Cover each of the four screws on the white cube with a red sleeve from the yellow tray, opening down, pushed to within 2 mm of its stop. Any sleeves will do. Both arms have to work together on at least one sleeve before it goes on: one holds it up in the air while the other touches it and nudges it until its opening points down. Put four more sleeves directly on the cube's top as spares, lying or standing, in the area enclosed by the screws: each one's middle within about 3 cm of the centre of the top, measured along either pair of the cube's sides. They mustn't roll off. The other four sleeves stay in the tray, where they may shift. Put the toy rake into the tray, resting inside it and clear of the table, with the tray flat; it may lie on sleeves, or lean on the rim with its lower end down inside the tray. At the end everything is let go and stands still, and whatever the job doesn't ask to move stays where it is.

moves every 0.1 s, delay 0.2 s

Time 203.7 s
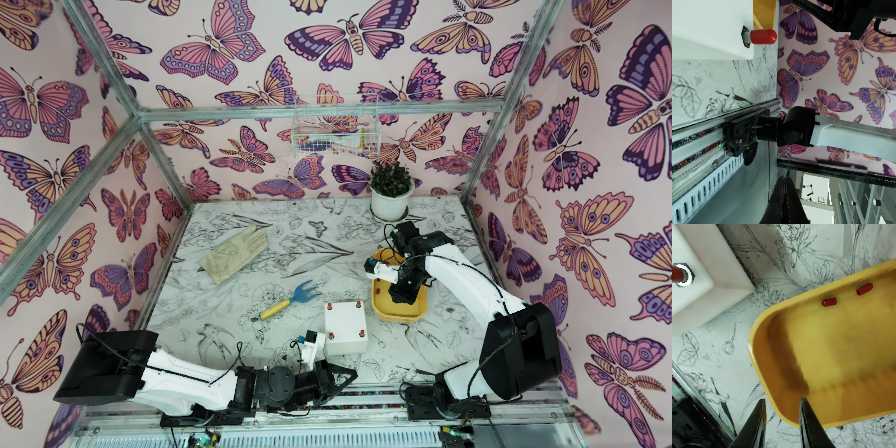C549 R542689344483599503542505591025 L509680292594523526522403506000

R508507519504489506500
R510509519503491506500
R510508518503492506500
R507505515503492506500
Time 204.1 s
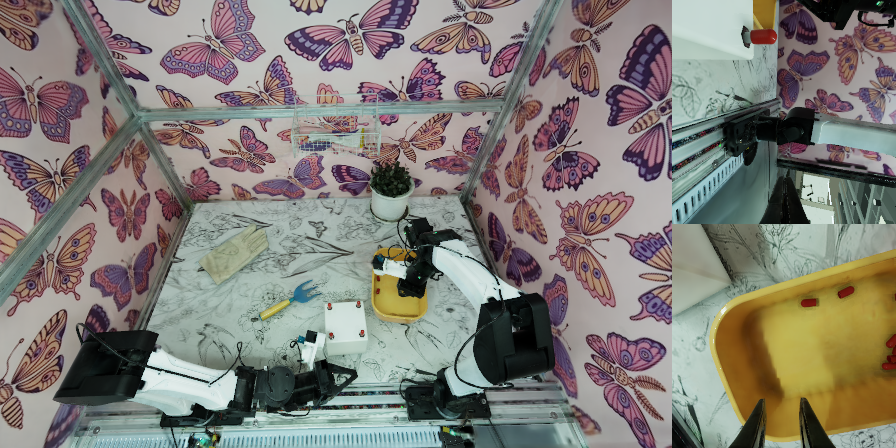C549 R546692350479598504535503593025 L509680292594523526522403506000

R504502512503493505500
R503501511503494505500
R502501510502495504500
R503501510502496504500
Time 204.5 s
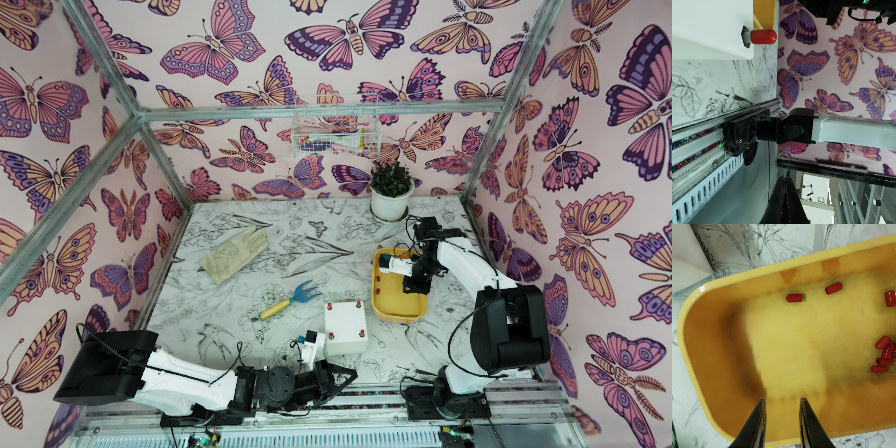C549 R549695353477597505531502595025 L509680292594523526522403506000

R503501510502496504500
R504500511502497504500
R502499509502497504500
R500497508502497504500
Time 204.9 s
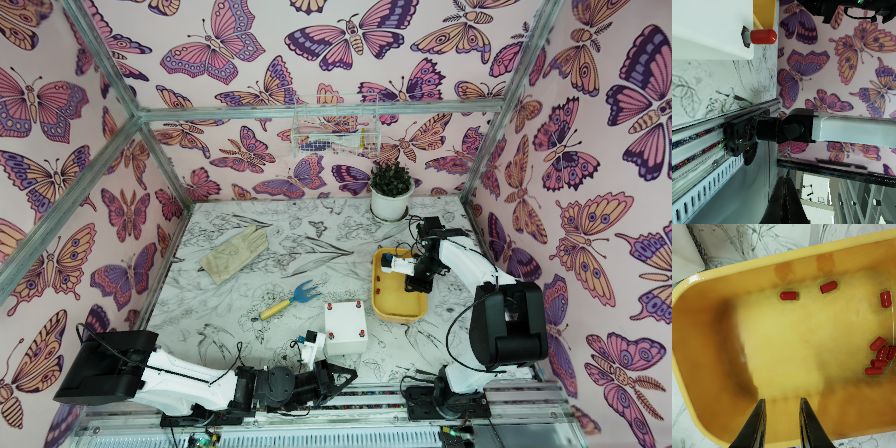C549 R551696355476597506529502596025 L509680292594523526522403506000

R498496507502498504500
R498496506501498504500
R498496505501498503500
R498496505501499503500
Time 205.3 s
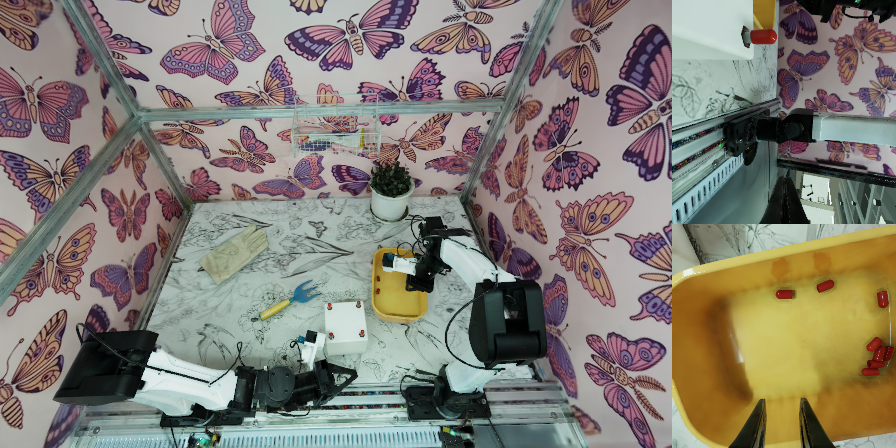C549 R551696355475597506528501596025 L509680292594523526522403506000

R499496504
R499496503
R499498501
hold
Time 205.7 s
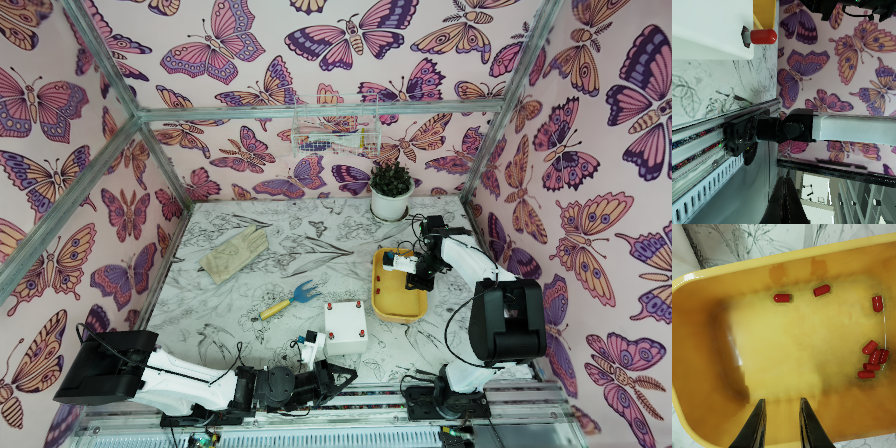C549 R551696357473596507528501596025 L509680292594523526522403506000

hold
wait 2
R488508503
R476515507
R474516509
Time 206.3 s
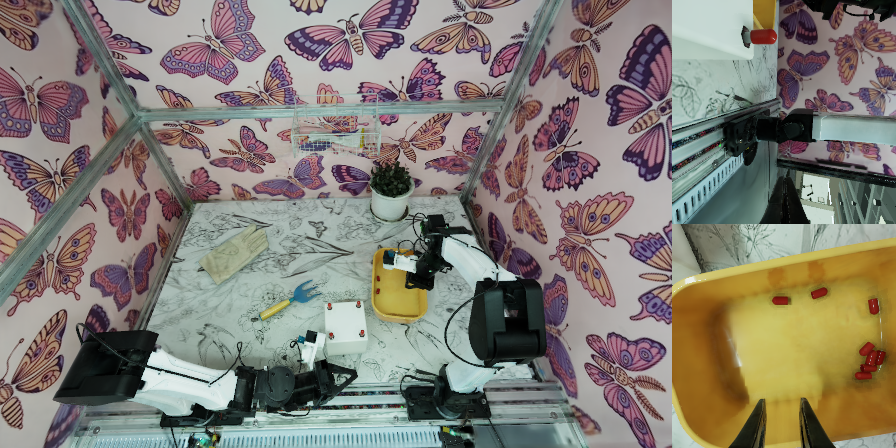C549 R551696357472596507527501596025 L509680292594523526522403506000

R473519511
R477519512501503499500
R479521511501504499500
R485517508501504499500
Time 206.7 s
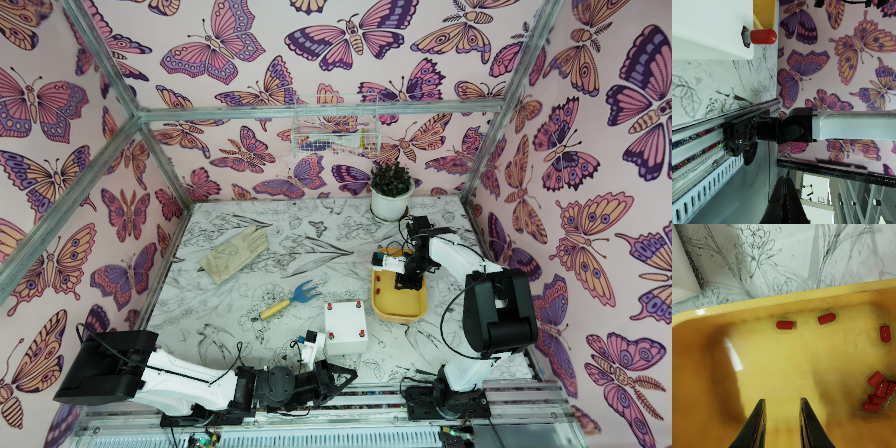C549 R542701359471596505525502597025 L509680292594523526522403506000

R491515507502504499500
R494516504502504498500
R494519501501503498500
R495519500500502498500
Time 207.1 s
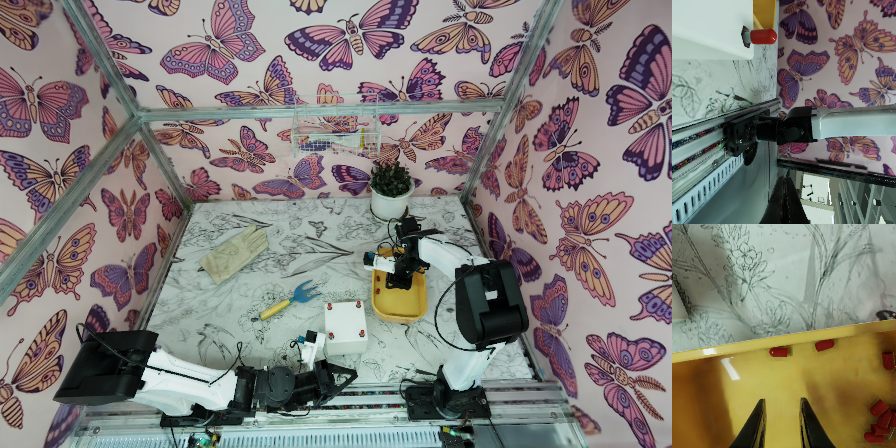C549 R537704362470595507526501597025 L509680292594523526522403506000

R496516501500502498500
R497514501500502498500
R498514499500502497500
R499515498500502497500
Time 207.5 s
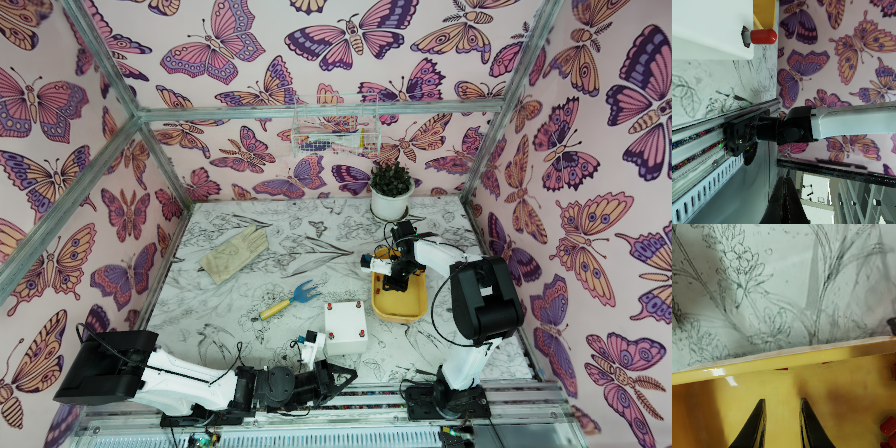C549 R535708362470595506526502596025 L509680292594523526522403506000

R500514497500502497500
R501512497500502498500
R501509498500502498500
R501507498
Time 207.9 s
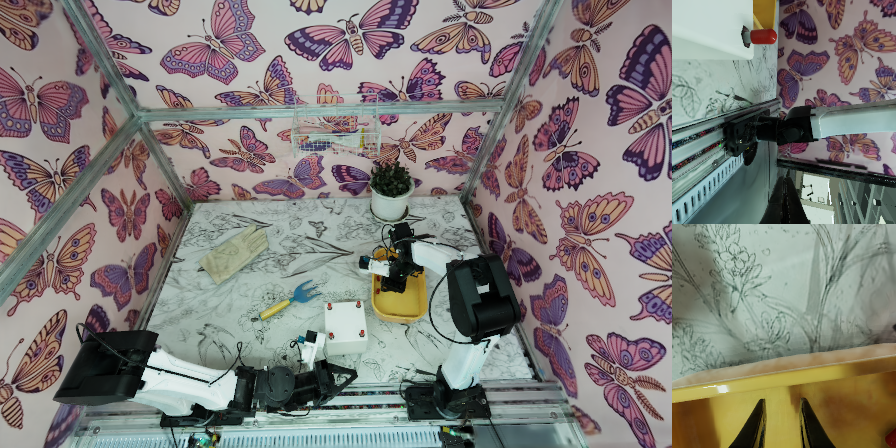C549 R535710362471595506526502596025 L509680292594523526522403506000

R501507497500502498500
R501507497500502498500
R501506497
R501503499
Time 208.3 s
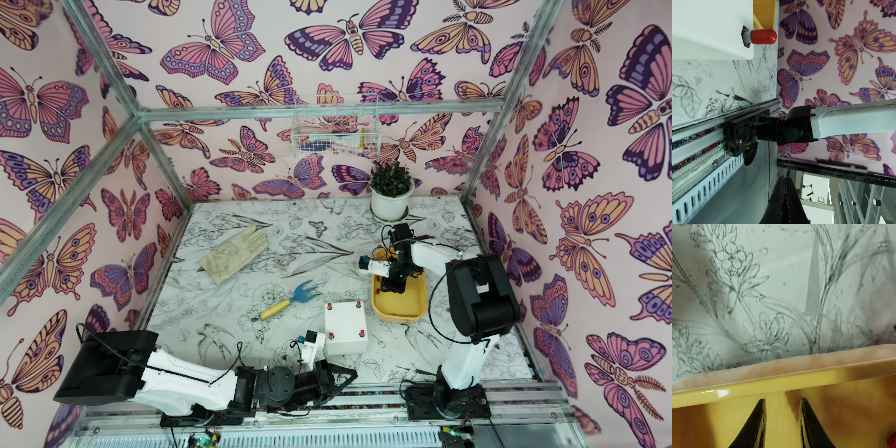C549 R535711362471596506527502596025 L509680292594523526522403506000

hold
hold
hold
R498500499
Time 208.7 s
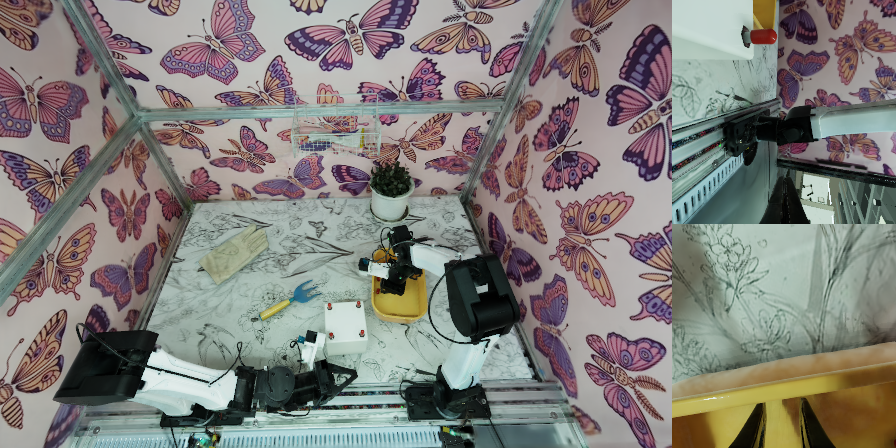C549 R535712362472596507528501596025 L509680292594523526522403506000

R496500499
R494500499
R494500500
R496503500
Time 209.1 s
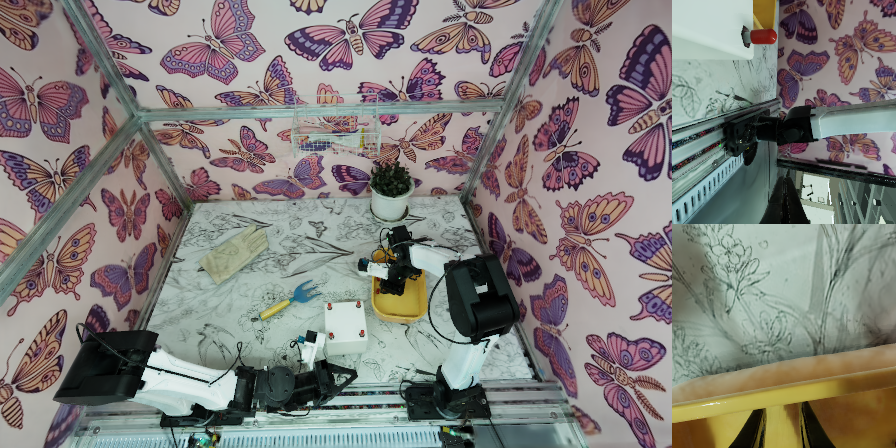C549 R534712361473596507528501596025 L509680292594523526522403506000

R497506500
R499508501
R499510500
R500508501
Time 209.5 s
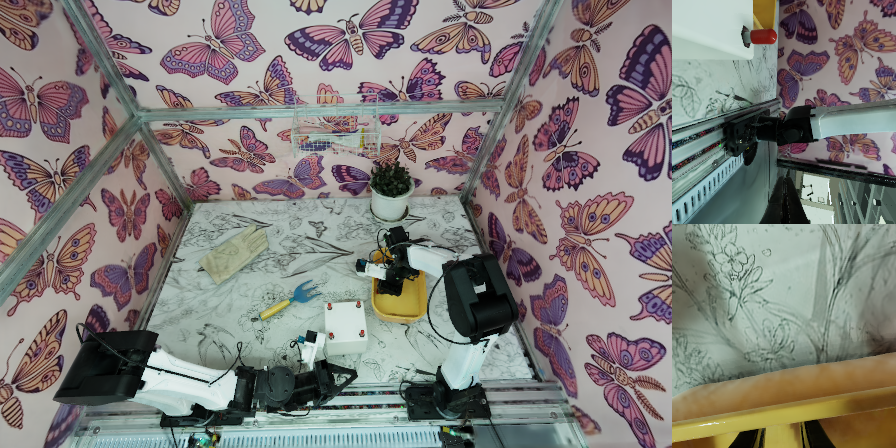C549 R533713361472596507528501596025 L509680292594523526522403506000

R500507501
R500506501
R500505501
R500504500
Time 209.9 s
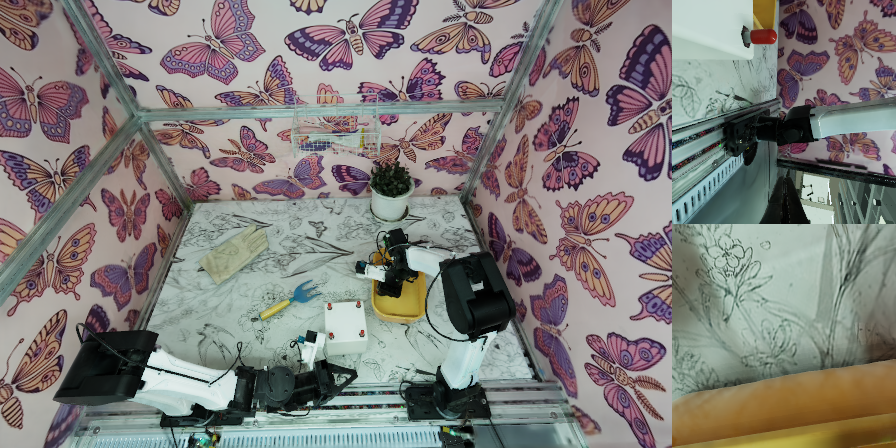C549 R533716361473596507528501596025 L509680292594523526522403506000

hold
hold
R500501500499500500495
R500501500499500500495
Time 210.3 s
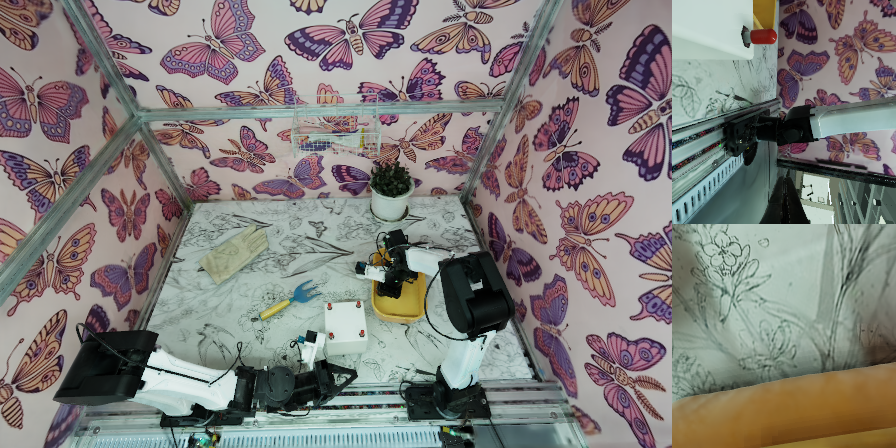C549 R533716361472596507528501596025 L509680292594523526522403506000

R500501500499500500494
R500499501500499500494
R500498501500500500494
R500498501500500500494
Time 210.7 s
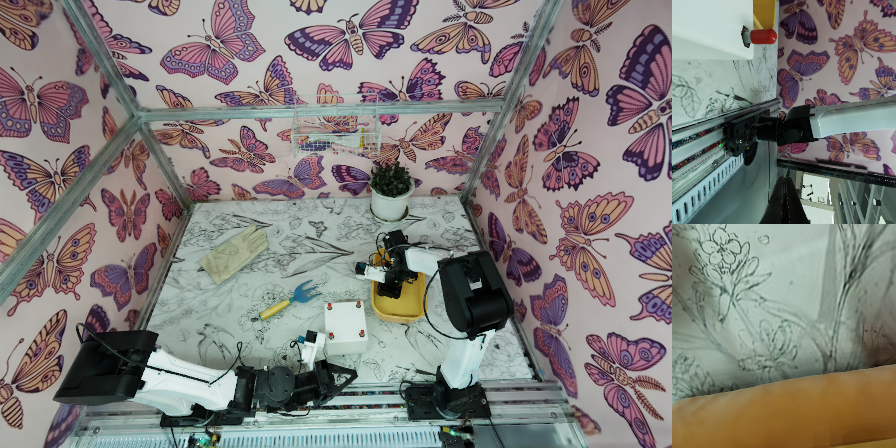C549 R533717361473596507528501596017 L509680292594523526522403506000

R499498502501500500495
R499498502501500500495
R499498502501500500507
R499498502
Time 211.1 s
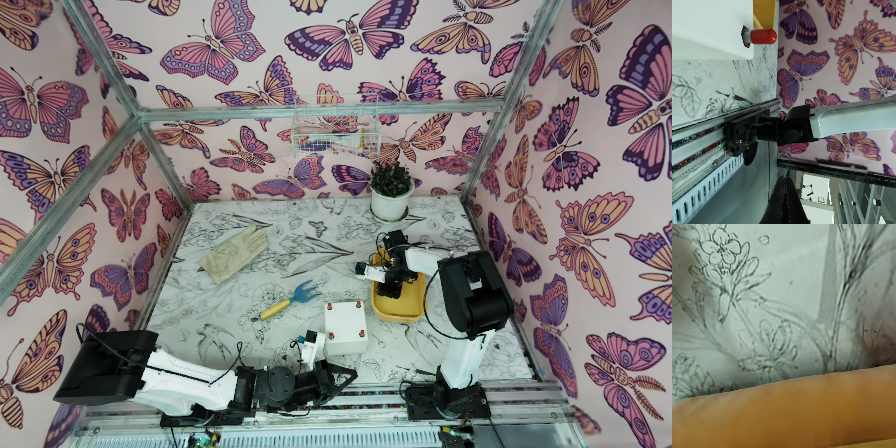C549 R533717361473596507528501596017 L509680292594523526522403506000

R499498502
R499498502
R499498501
R500498502
R500498501
R500498501
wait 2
R500495501 L492497514500495500500
R500491501 L485494526500490500500
R500487501 L478491536500487500500
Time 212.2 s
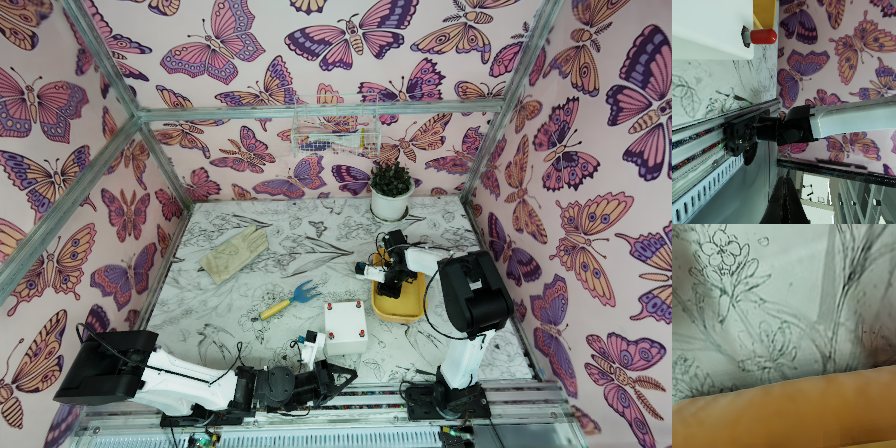C549 R533717361473596507528501596017 L509680292594523526522403506000

R500488500 L480497533500488501500
R501483498 L478505534499487503500
R501480496 L477510536499486504500
R501476494 L473509542499483504500
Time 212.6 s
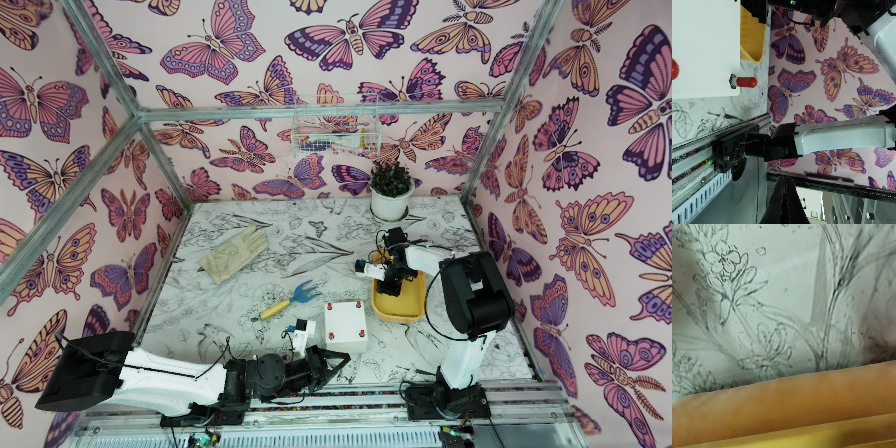C549 R532714362473596507528501596017 L505675301591519536518402508000

R501479495 L477506534499486503500
R501476490498502499500 L477507534499486503500
R501473485498503499500 L476509536499486503500
R501467481498504499500 L472511541499484503500
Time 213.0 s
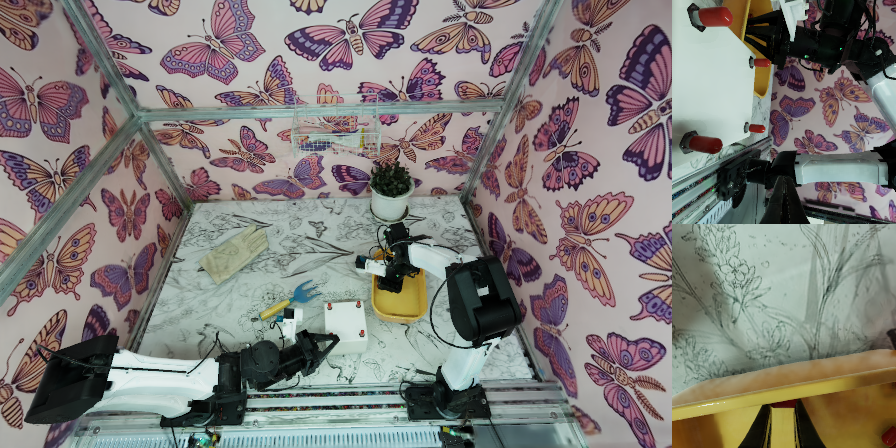C549 R533707362473596508529500596017 L498675312585520548517402510000

R501471484499504500500 L478509532499487502500
R500472482498505499500 L478508531499488502500
R499473478497506499500 L478508533499487501500
R497470473497506499500 L474509539499485501500
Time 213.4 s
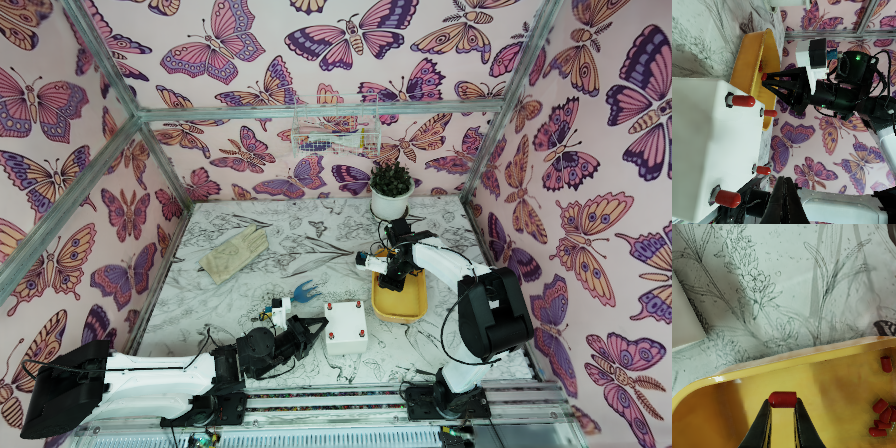C549 R532698358473596510532499595017 L492676323577521560517402513000

R498474478498505499500 L480508529499489501500
R496476477498506499500 L481507529499489500500
R494479474498507499500 L480505532500489500500
R491478469498507499500 L476505538500486500500
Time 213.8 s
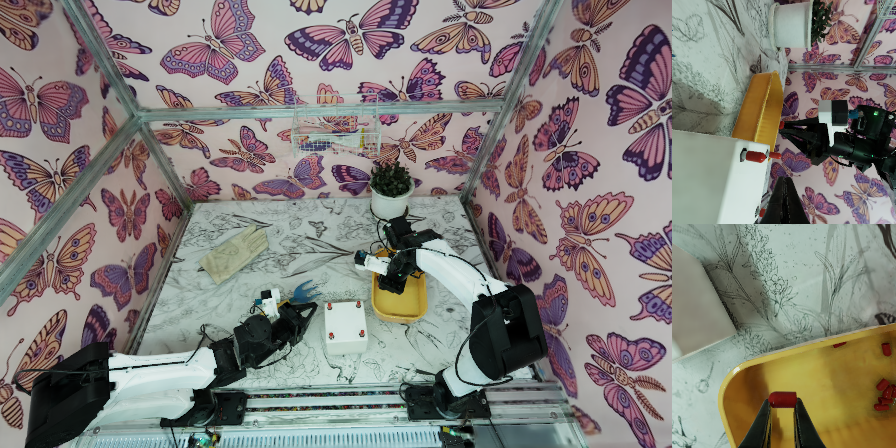C549 R531689352474596510536500593017 L484678334567523571516403516000

R493480475498507499500 L482503530500489499500
R490485473498508499500 L484499530501490498500
R486488472498509499500 L483497533502489498500
R482488468499509499500 L480495539502487498500
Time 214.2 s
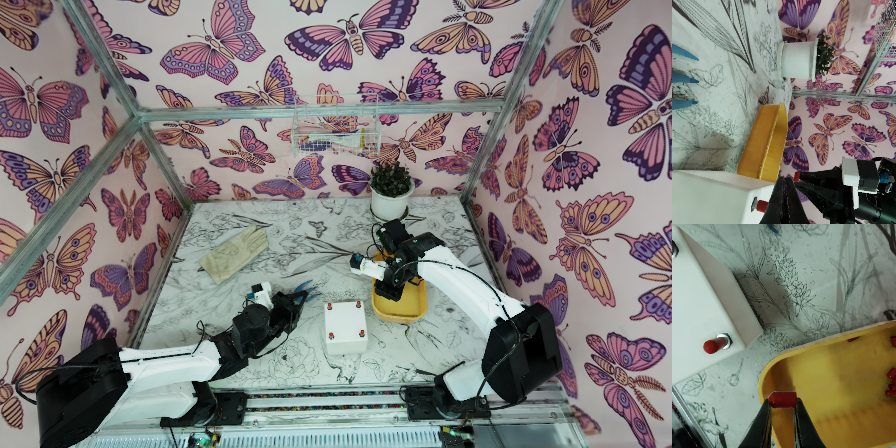C549 R527683343475596511540500592017 L477681344557526578516403520000

R478492468499510499500 L485492534503489497500
R476498469499511499500 L490490527503492497500
R475503473498512499500 L493491521503494497500
R476507480499512499500 L495491514503496497500
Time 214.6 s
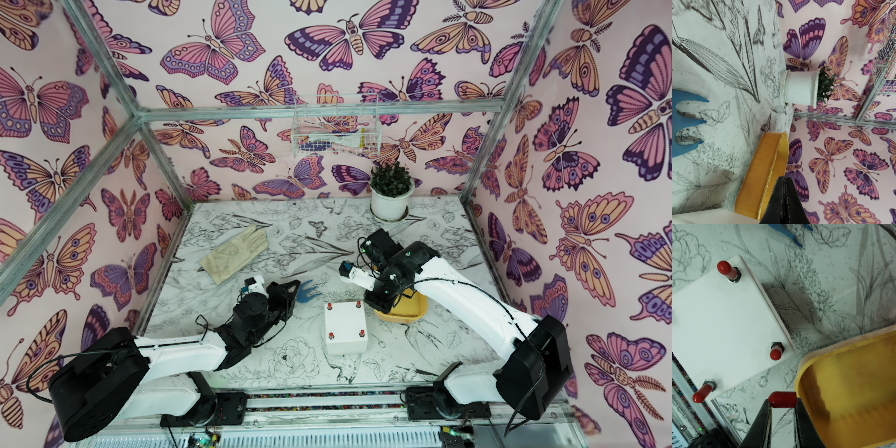C549 R518679333475596512543500590017 L471683354546526585513404523000

R479509489500512500500 L498492509503497498500
R481510495500511500500 L500492506503498498500
R484511499500509500500 L501493505502499498500
R486511500500508499500 L500494505
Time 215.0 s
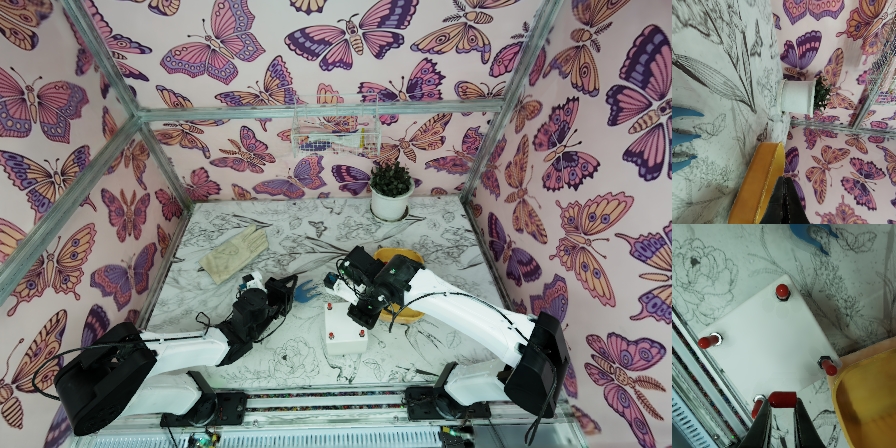C549 R510679326475596513549501587017 L470682357544525586512403522000

R488508501501506500500 L500494505
R489506502501505500500 L500495504
R490505504502504500500 L500497503
R490505505502503500500 L500498502
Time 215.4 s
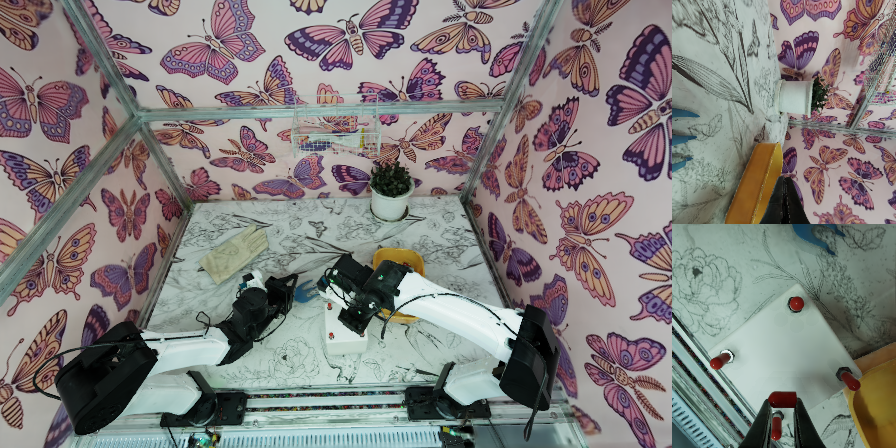C549 R506682324477596513554502584017 L470681357544524587511403521000

R488504505502503501500
R487503505502503501500
R489502506502502501500
R492501506
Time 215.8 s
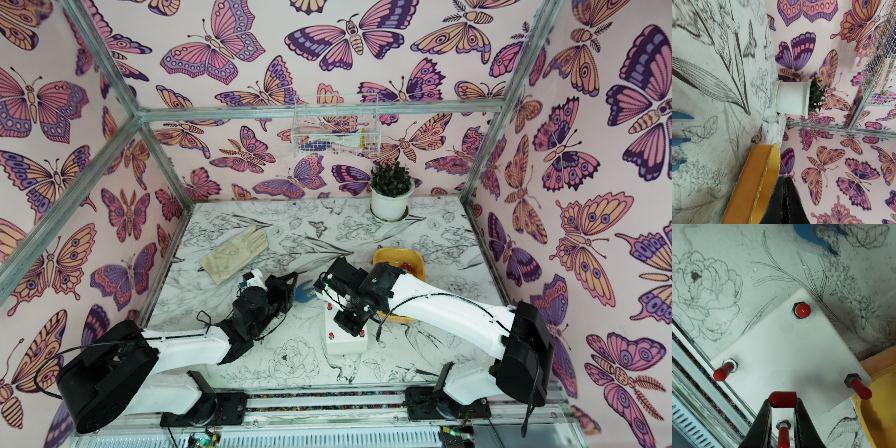C549 R504683324478597513555501583017 L470680358544523587510403520000

R495500506
R496500505
R496500505
R496500505
